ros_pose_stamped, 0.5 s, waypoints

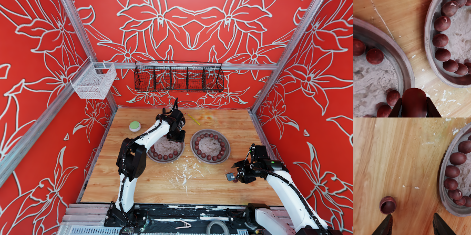R 200 -257 96, 27 30 -92, 89 27 35, 47. L 390 35 104, 13 -36 -92, -35 -89 30, 29. Camera -92 60 861, 66 0 -75, 1 -100 1
right_pose: {position: {x: 0.1997, y: -0.2568, z: 0.0960}, orientation: {x: 0.567, y: 0.797, z: 0.205, w: 0.024}}
right_gripper: {position: 0.0469}
left_pose: {position: {x: 0.3900, y: 0.0349, z: 0.1044}, orientation: {x: 0.967, y: -0.162, z: 0.095, w: 0.170}}
left_gripper: {position: 0.0293}

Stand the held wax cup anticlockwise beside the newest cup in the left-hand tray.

right_pose: {position: {x: 0.1863, y: -0.2717, z: 0.0715}, orientation: {x: 0.574, y: 0.811, z: 0.100, w: 0.060}}
right_gripper: {position: 0.0467}
left_pose: {position: {x: 0.3842, y: 0.0499, z: 0.0765}, orientation: {x: 0.987, y: -0.147, z: 0.037, w: 0.053}}
left_gripper: {position: 0.0236}
